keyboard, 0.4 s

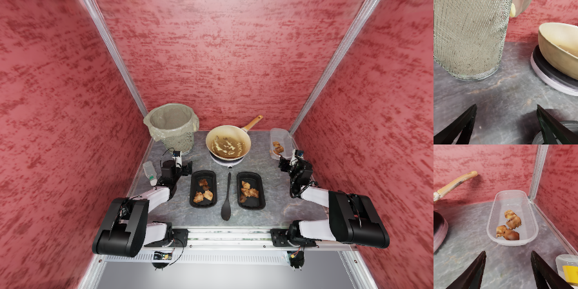R 431 668 440, 14 32 94, 99 5 -16, 60. L -189 687 422, 17 44 88, 98 -11 -13, 79. Camera 798, 1 77 63, 100 -1 0

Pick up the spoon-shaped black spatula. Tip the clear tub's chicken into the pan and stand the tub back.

R> d56 f1 w54 k19 q1 j6 x19 L> d93 r6 s45 k18 e3 j4 x21
